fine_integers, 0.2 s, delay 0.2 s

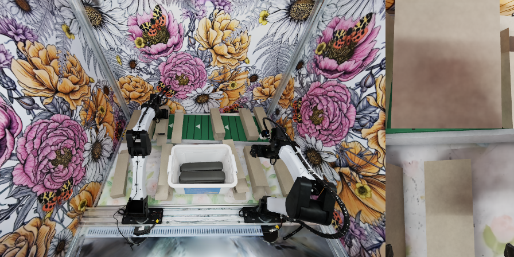R 288 -334 117, 45 10 -89, -3 -99 -12, 94. L 613 263 112, 54 -11 -83, 0 -99 13, 67. Camera -176 30 853, 67 2 -74, 0 -100 -3
28777,-33438,11703,-29462,888,-6933,9401,61258,26303,11181,28874,516,8558,6685

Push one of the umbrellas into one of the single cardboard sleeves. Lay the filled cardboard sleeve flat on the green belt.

28520,-33314,11464,-29520,605,-6589,9457,62818,26652,11218,28818,-34,9474,6024
